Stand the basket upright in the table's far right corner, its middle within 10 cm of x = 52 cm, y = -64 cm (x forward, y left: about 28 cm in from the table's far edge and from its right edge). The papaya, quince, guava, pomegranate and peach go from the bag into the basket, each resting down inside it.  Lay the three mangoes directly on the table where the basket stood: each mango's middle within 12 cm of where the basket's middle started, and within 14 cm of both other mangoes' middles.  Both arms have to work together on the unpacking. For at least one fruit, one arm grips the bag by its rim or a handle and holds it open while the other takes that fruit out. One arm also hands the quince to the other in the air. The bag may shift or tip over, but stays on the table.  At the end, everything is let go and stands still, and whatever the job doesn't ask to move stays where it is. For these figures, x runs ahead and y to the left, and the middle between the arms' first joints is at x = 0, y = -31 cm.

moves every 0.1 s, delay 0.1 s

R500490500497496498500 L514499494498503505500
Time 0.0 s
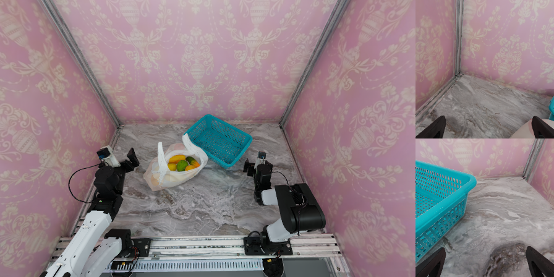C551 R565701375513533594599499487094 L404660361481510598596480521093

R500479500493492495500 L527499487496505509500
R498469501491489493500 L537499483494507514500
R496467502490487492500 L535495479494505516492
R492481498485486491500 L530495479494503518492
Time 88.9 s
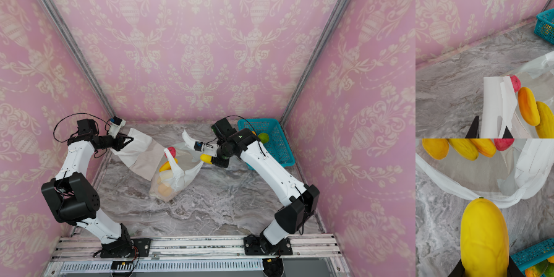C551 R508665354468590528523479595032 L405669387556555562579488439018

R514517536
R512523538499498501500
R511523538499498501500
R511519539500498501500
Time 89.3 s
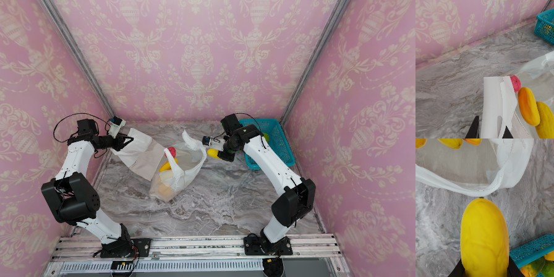C551 R515672365470592526525481595032 L405669387556555562579488439018

R511515540502498502500
R511513540502499502500
R509517540
R506519541501499501500
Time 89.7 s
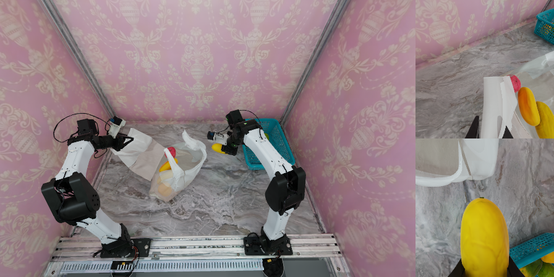C551 R520677377471592527527481594032 L405669387556555562579488439018

R503521540500500501500
R493522539
R485524536500500501500
R480524535500501501500
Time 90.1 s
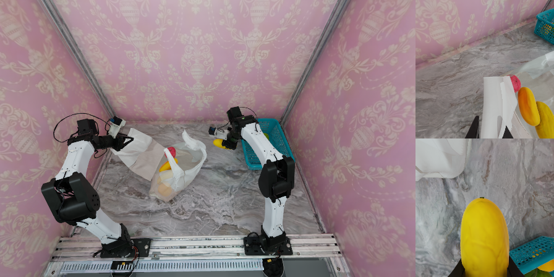C551 R520684389473593526528482594032 L405669387556555562579488439018

R476525534500502500500
R472525532499503500500
R470525528499503499500
R472529525499503500500
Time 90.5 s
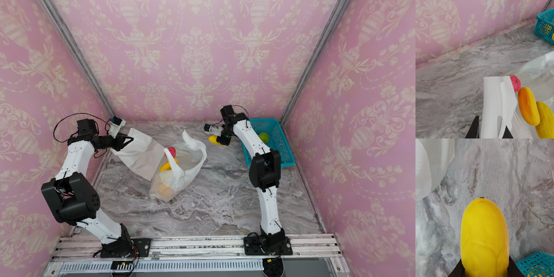C551 R512691401473592527530481594032 L405669387556555562579488439018

R477534522499504500500
R479536521499504500500
R483537519500503500500
R486534515
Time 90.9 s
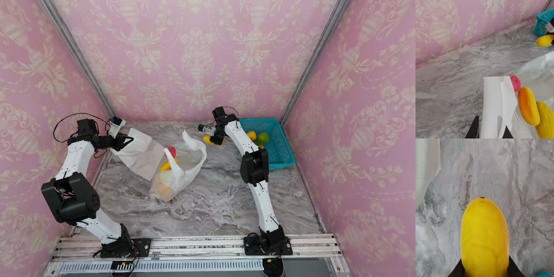C551 R506702407474593527532482593032 L405669387556555562579488439018

R490530511
R491526510
R492527507500501500500
R493527505
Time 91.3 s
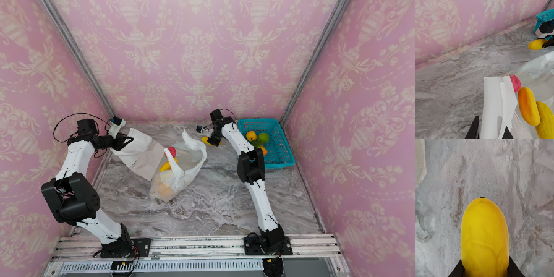C551 R504707410474592528533481593032 L405669387556555562579488439018

R494524503
R494521502
R495520502
R495520501
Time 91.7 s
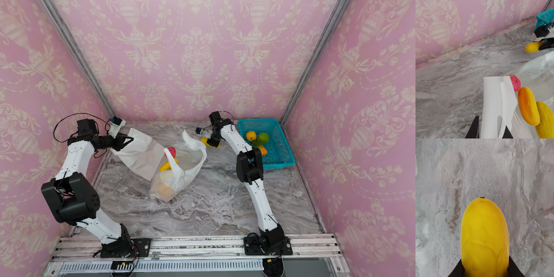C551 R503710411474592528533481592032 L405669387556555562579488439018

R495523500498500499500
R495524500
R496521500
R496514501
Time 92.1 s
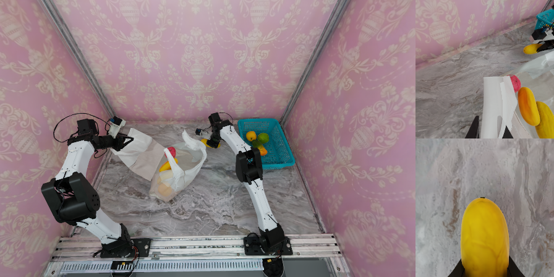C551 R503714410475593526533483593032 L405669387556555562579488439018

R496507501
R496505502
R496505502
R496505502
R496505501
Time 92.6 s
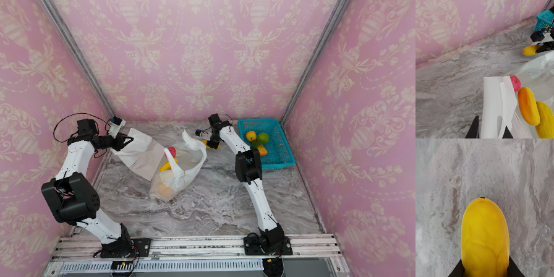C551 R503715410475593526533483593032 L405669387556555562579488439018

R497505501
R498505500
R500504500
R501503500
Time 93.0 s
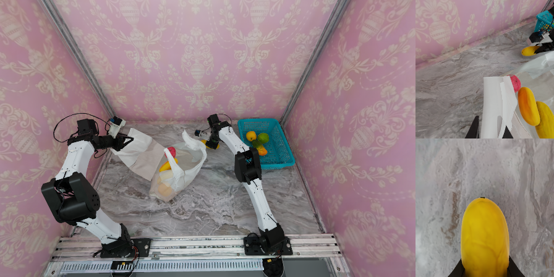C551 R502716411475593527533482593032 L405669387556555562579488439018

hold
hold
hold
R501499500500500500532
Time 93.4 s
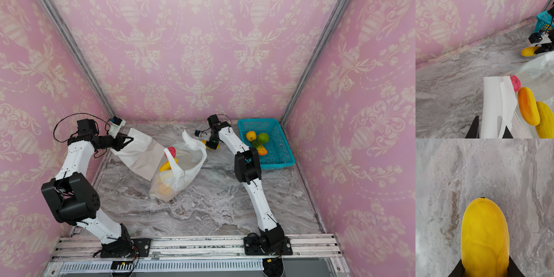C551 R502716411475593527533482593032 L405669387556555562579488439018

R501499500500500500532
R501499500500500500519
hold
hold
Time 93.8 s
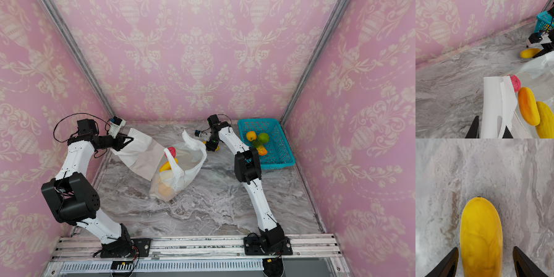C551 R502716411475593527533482593063 L405669387556555562579488439018

hold
R505476495
R509452490501500500500
R515433480501501501500
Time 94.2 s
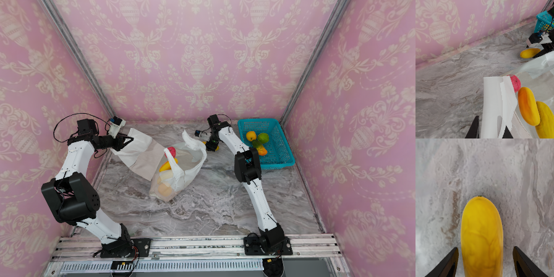C551 R502715410475594525533484593063 L405669387556555562579488439018

R519416471502500502500
R516427476502500503500
R520434468502501504500
R525448458500501504500
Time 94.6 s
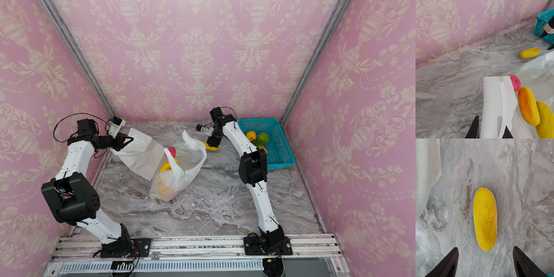C551 R506694404474592529534481592063 L405669387556555562579488439018

R527451446498500505500
R523438447501500508500
R507431447504500509500
R493435442503500509500
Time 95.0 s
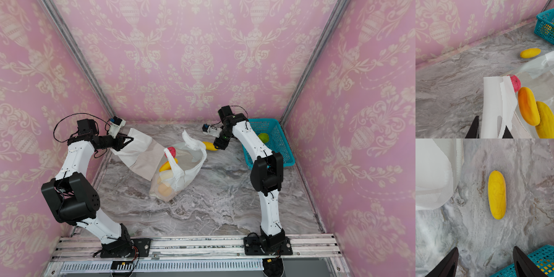C551 R515680389472592528536483592063 L405669387556555562579488439018

R479445439500500508500
R468453437498500508500
R467465443497501507495
R472473451497502506495
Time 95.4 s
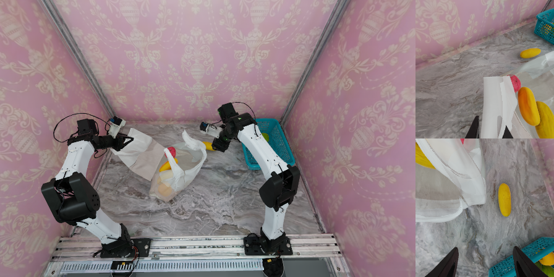C551 R506664372465589530536483592062 L405669387556555562579488439018

R477478458497504505490
R475484466498504504493
R470489470499504504500
R467490474500504504500
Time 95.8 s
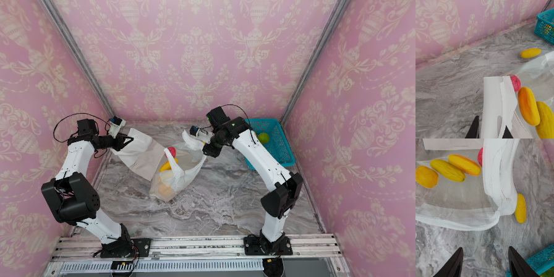C551 R495660361461588528537487592052 L405669387556555562579488439018

R464491479501505505500
R462492486502505505500
R460493491503505506500
R458500501503505506500
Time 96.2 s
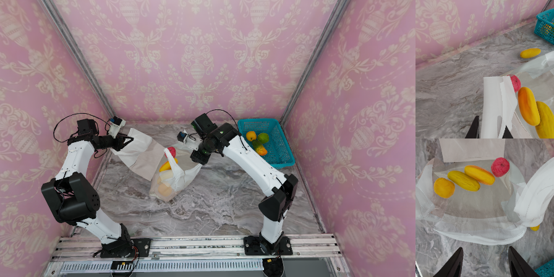C551 R483659353459587528538489592052 L405669387556555562579488439018

R458507508502505505500
R458510514502505505500
R460513519503504506500
R463515522503502506500
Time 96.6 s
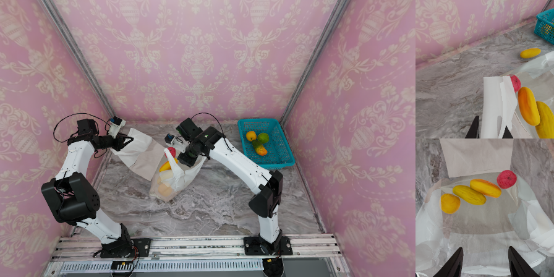C551 R470665355458586528541490591052 L405669387556555562579488439018

R466515524503501506500
R467519521504497503500
R469523517505493500500
R471527512505489497500
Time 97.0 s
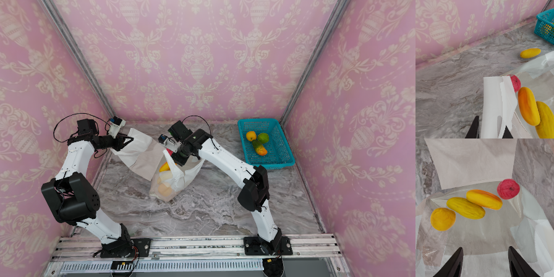C551 R461674361458586528540490591052 L405669387556555562579488439018

R475528506506483494500
R479528501506478492500
R484525496507474492500
R488523493506471493500
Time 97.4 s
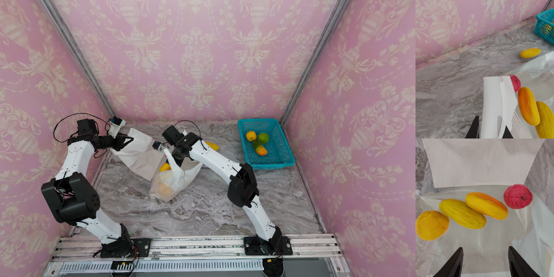C551 R455685363461589524524485596052 L405669387556555562579488439018

R490520489506469494505
R490520488505468495505
R490522487504468496505
R491523487504468496500
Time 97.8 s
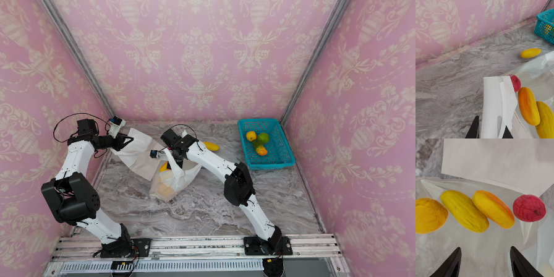C551 R453691362461590518497479598058 L405669387556555562579488439018

R492518489502476497500
R493516489502478498500
R494515489501479498500
R494513489501480498500
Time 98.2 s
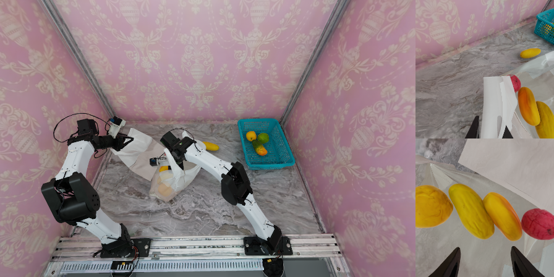C551 R452696360461591512476477594059 L405669387556555562579488439018

R494511490501483499500
R495509490501485499505
R495507490500485499505
R495508489500485499500
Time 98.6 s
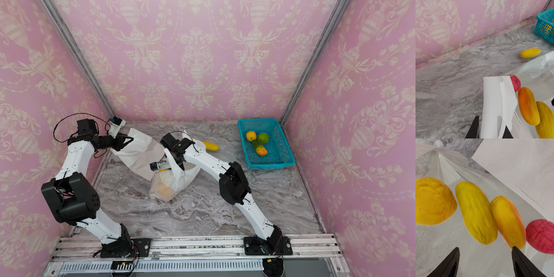C551 R451699359461592509464476590063 L405669387556555562579488439018

R495510489500485498500
R497508489499488499500
R497505490499491500500
R498502491498494500500
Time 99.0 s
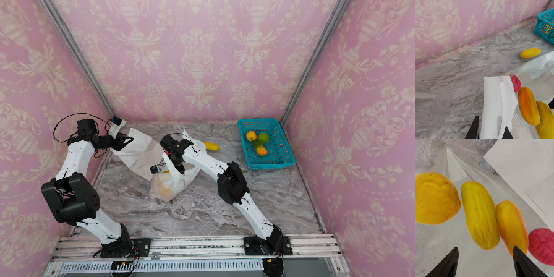C551 R451702359462592507455475586063 L405669387556555562579488439018

R498501492498495500500
R498501492498496500500
R498501492498496500500
R498501493498497500500
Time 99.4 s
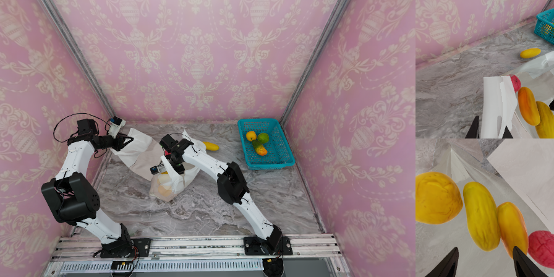C551 R450702358462592506453476585063 L405669387556555562579488439018

R499501495
R499501497
hold
hold
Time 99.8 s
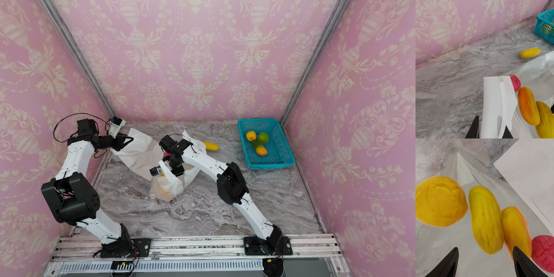C551 R450702356462592503451477584063 L405669387556555562579488439017

hold
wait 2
R494513501
R490523501
R487530501500499499500
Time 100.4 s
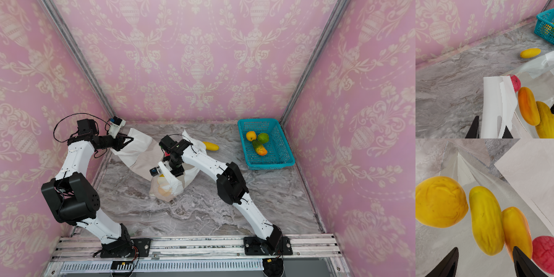C551 R449704356462592503451477584063 L405669387556555562579488439017

R488530501
R492521502
R492512505
R493509504
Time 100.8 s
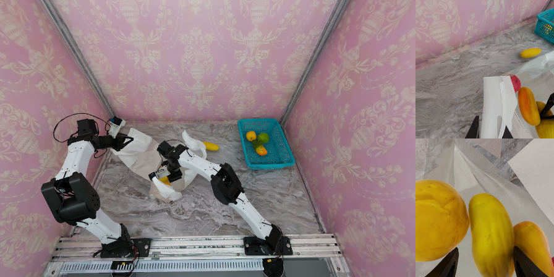C551 R446712356463593501449479584063 L405669387556556562579489439017

R493512504
R494513503
R496513502
R496511501
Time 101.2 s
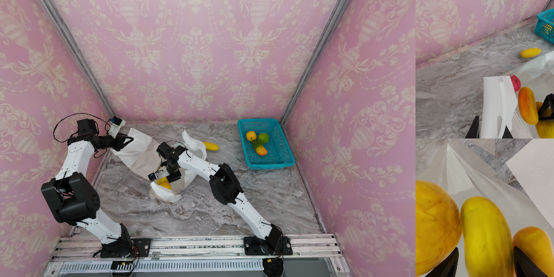C551 R445715356463593502449478583063 L405669387556556562579489439017

R495509501501501499500
R496507501
R498504501
R500503500501501499495
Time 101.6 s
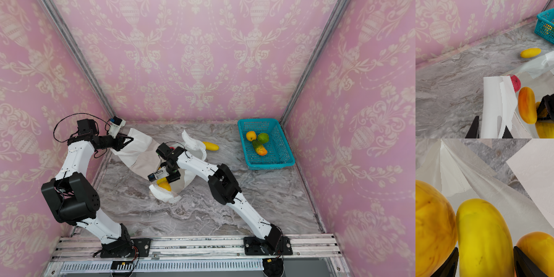C551 R444717357463593502449478583063 L405669387556556562579489439017

R500502499501501499495
R500502499501501499490
R501503499501501499490
R501502500501501499490
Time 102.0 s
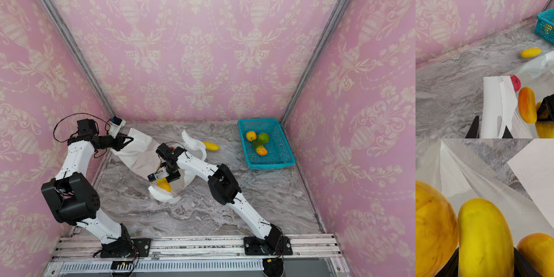C551 R444717356463593502449478583051 L405669387556556562579489439017

R501502500501501499490
R501502500501501499490
R501502500501501499490
R502501500500501499490
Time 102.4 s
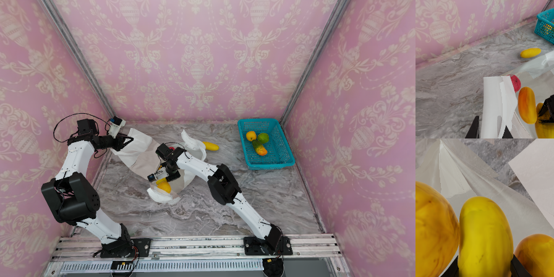C551 R443717357463593502449477583042 L405669387556556562579489439017

R502501500500501499495
R502501500500501499495
R502501500500501499495
R502501500500500499505
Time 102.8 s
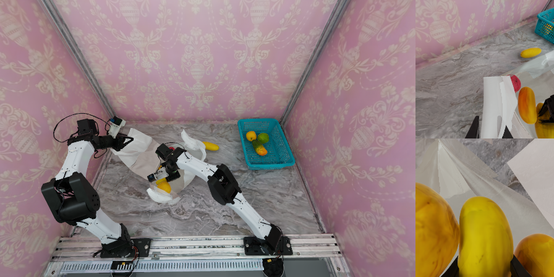C551 R443717357462593503450477583041 L405669387556556562579489440017

R502501500
R502501500
R502501500
R502501500
R502501500
R502501499
R502501499
R502501499
R506476499500508502500
R511452499500516504500
R518430501500523507500
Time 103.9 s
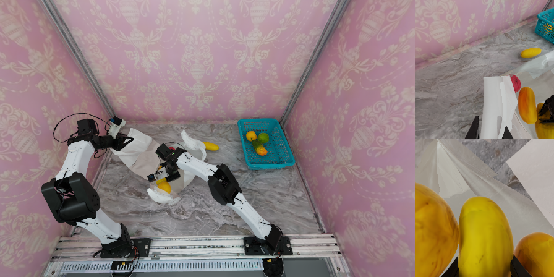C551 R445716356464593504453478586041 L405669387556555562578488439017

R519410505502526511500
R511422507503520512500 L498502500
R516423510503521512500 L498502500
R524430511501523511500 L498502500
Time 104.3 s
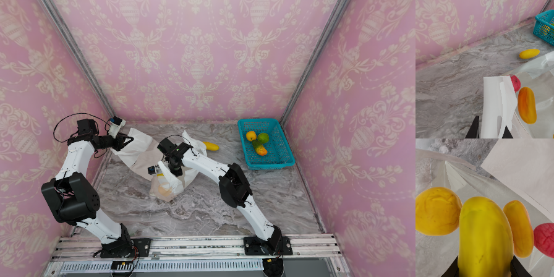C551 R450695355460591514473474593041 L405668387557555562578488439017

R534429510500526510500 L499502500
R539419512501527512500 L499502500
R529433513502521511500 L499502500
R533436505502519509500
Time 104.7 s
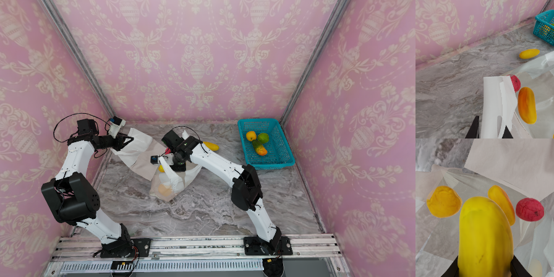C551 R460678357459588523496473596041 L405668387557555562578488439017

R538440497500519507500
R542444490500517505500
R544446488501514505500
R544452487501512505500
